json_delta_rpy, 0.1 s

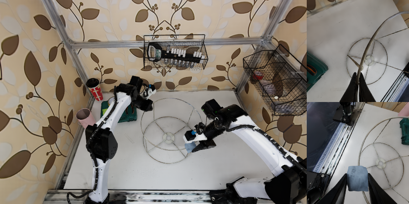R 186 -130 221, -11 63 -77, 97 23 4, 43. L 443 39 195, 18 -50 -85, -68 -68 26, 4. Camera -107 42 879, 66 -3 -75, -9 -100 -4

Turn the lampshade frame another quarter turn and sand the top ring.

{"right": {"position": {"x": -1.0, "y": 0.1, "z": -0.1}, "rotation": {"roll": 0.1, "pitch": 0.1, "yaw": 0.0}, "grip": 0.00}, "left": {"position": {"x": 0.0, "y": 0.8, "z": -0.2}, "grip": 0.00}}
